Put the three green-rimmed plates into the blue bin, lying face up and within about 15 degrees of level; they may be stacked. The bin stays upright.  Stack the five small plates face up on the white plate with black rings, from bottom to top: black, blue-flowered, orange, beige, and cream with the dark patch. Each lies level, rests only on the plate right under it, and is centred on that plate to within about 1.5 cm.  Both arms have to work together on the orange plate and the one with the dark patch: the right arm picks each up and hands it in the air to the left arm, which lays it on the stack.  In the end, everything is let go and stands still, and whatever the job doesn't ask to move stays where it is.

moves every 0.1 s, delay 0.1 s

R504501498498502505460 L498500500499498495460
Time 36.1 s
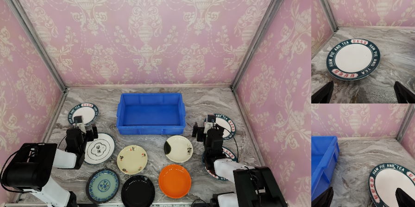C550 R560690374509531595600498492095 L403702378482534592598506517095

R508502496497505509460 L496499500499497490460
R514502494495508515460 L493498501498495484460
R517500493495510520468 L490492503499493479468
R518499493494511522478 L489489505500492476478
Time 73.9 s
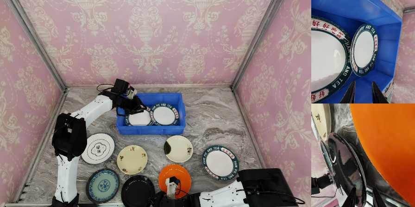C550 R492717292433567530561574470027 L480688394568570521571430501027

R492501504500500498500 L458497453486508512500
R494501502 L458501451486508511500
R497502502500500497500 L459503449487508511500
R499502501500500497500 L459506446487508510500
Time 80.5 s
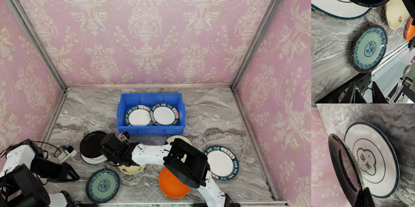C550 R435710344437568538557573462005 L414699307562578494577437492027

R501522503503505502496
R500511502503504502496
R500506500503503502496
R502506499502502501496 L498514505501499499500
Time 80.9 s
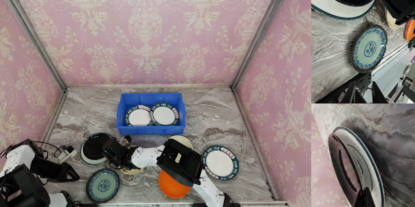C550 R435714345437566541554575461005 L414699307563578494577437492027

R503506497 L496528509503499499500
R504507497 L494537512504499498500
R503507497501501497514 L496534511505500497500
R503506498501501497510 L499530510504500495500
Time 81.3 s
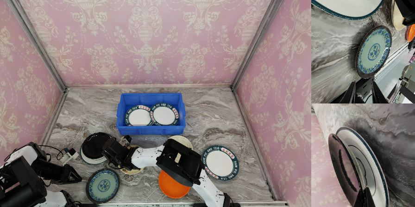C550 R435714346436565542552576461011 L414709308567574494573432494027

R503504497501501497515 L505524506503500494500
R504503496500500497506 L509520504503500493500
R511500491500500497509 L511514503503500496500
R517498487500500497506 L513509504503501498500
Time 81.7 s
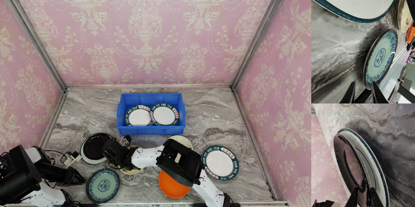C550 R435714345436565542552576461024 L417715308573569495568427494027

R520494485500498497500 L516505503
R521488486500496497500 L518503502
R528485487499492496500 L516501501500499500500
R533482487499488496500 L513500501
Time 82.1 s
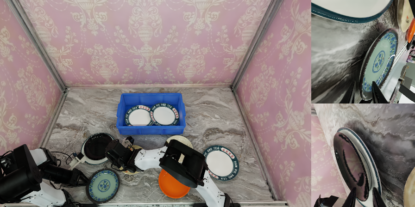C550 R440712342435565540553576463026 L423717307573568494568427492027

R541481486499484496500 L508500502
R546481490499482497500 L504499501499498501500
R539486490499483497500 L501499501
R538489487499482497500 L500498501499499501473
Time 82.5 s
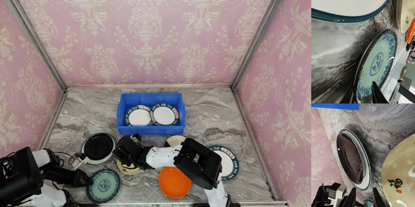C550 R452706343431565532557576470026 L424717307573568494568427493018

R540491484498480497500 L499498501499500500473
R545493482498479496500 L498498501499500500490
R548492483498479497500 L498497501499500500495
R548492482498478497500 L499496501499501500495
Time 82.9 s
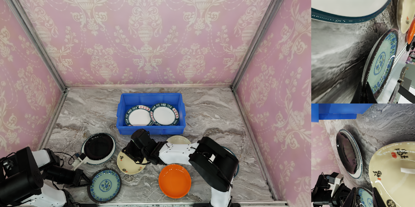C550 R463703343428565524561576477026 L424717307573568494568427494006

R548495479498478497500 L499495501500501500495
R548497476497478497500 L499491503
R549499474497478497500 L498487506
R549499473496478497500 L499483508
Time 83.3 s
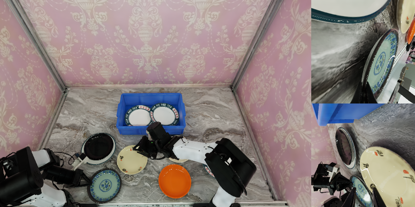C550 R479700343426566512565575488026 L423716308573569495568427493006

R549500471496479497500 L500477510
R550500469495479498500 L502473509
R549501466494480498500 L503470509497499499495
R549501465494481499500 L502470513497493498495
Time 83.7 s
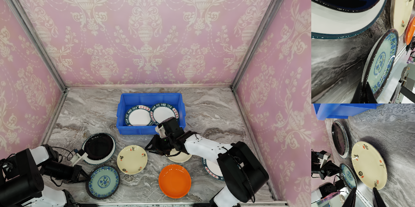C550 R491699342426567504567574497026 L422712312571570495570429490006

R549501463494482499500 L501470517497488498495
R548500462494483500500 L500471521497485497495
R547500459494484501500 L497473525497483497495
R546499457493486501500 L495475527498482497495
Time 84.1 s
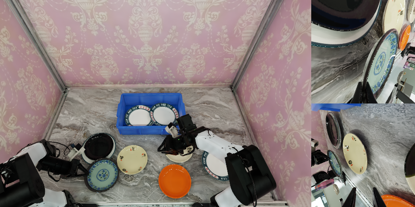C550 R506699340427569497569573504026 L421706317571570502570429498006

R544498456493487502500 L494477528498481497495
R543497454493488503500 L492478531499480498495
R542497452492489504500 L490479534500480498495
R539496450492490504500 L487480537501480499495
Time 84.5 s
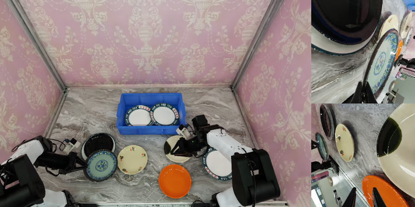C550 R523700336429570494569571511026 L419701325570570512569429514006

R536494448492492505500 L485484540503480499495
R531493448493493506500 L484487540503481499495
R526493450493494506500 L485490538503483499495
R520493453492494505500 L487491535503485499495
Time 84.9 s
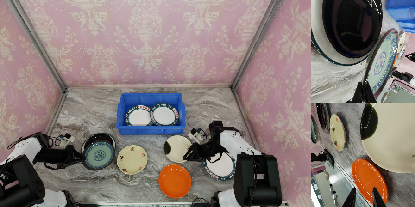C550 R535700330428569495568572513026 L415700332568570522566429525006

R514493457491494505500 L488491532504488499495
R509493459491495505500 L489491529505490499495
R505493461491495505500 L490491527505491499495
R502493463490496505500 L492491525505493500495
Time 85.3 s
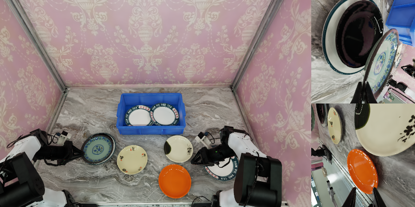C550 R541700326428569494568572516026 L413700337565570528563429532006

R500492466490497505500 L492491523505494500495
R499491467489498505500 L492490522506495500495
R499491467489498506500 L493490522506495500495
R498491467489499506500 L493490522506495500495
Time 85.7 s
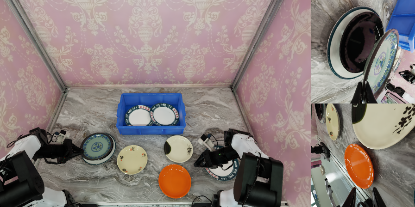C550 R544701324429570494568571518026 L411701340564571530561429535006

R496491468489499506500 L494489520506496500495
R492490470488498506500 L495489518506497500495
R490489472488498506500 L496489516506498500495
R490489473488499506500 L497489515506499500495
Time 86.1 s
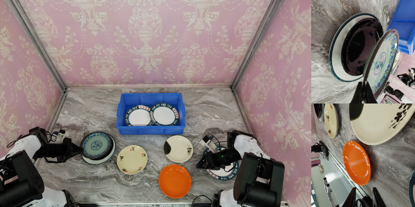C550 R546701323429570494569570518026 L411701341563571532560429537006

R490489474488499507500 L497489515506499500495
R489489475488499507500 L497489514506499500495
R490489476489500506500 L498490512506500500495
R491490480490501506500 L499494508504500500495
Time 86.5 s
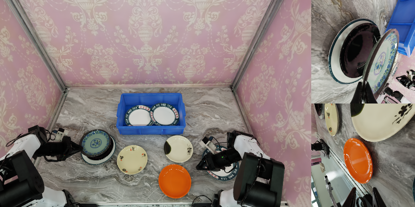C550 R545701320428569491567572517026 L410699344563570535560428535006

R493490485492501505500 L500497504
R494492489493501504500 L500498501
R495494493495501503500
R497496496497501502500
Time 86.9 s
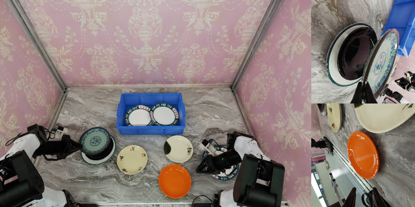C550 R544699316426566487565575512026 L410698345563569537559427534006

R498498499
hold
hold
hold
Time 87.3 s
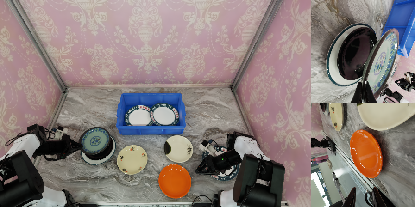C550 R543698316425565487564576511026 L409698345563569537559427534006

hold
R501515505502500499500
R501530509505500499500
R502542513507500498500
R500541513506500498500 L501511501501500501495
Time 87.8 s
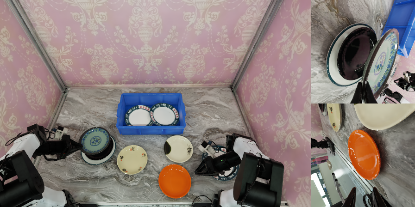C550 R543704315425565487564576510026 L409698345563569537559427534006

R498537512506500498500 L502522502502500501495
R493529510505500499500 L504531501502500502495
R490524507503500500500 L505537499501500501495
R488518507503500500500 L503535500
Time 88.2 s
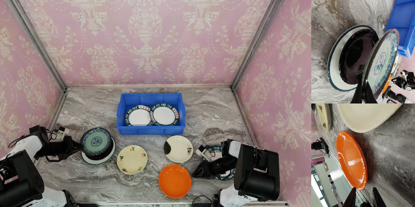C550 R540714315425565487564576511026 L411705345562569538561427532006

R487514507503501500500 L500531501
R484510506503501500500 L500523501
R482508505503501500500 L501518499
R483504505503501500500 L502514497
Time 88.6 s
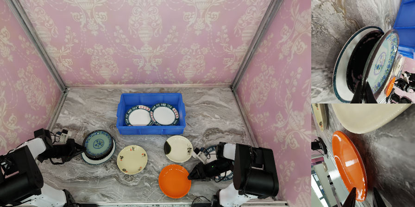C550 R536716314425565485564576511026 L410709347561569540562427530006

R486502506502502500500 L502513495
R492502506502503499500 L504511494497499499514
R496502506501502499500 L505509494496499498507
R500501506502501500473 L505508493496499498500
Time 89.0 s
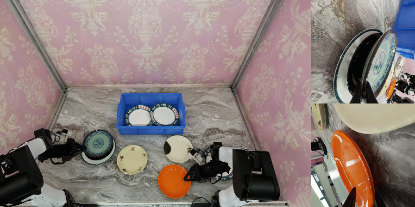C550 R533717313426565485565576509026 L410709347561568540562427530016

R503501506502500500473 L504508493496499499500
R502500507503500500491 L492503486497500499500
R502499506 L480498478497500499500
R501498506 L471492473497500499500
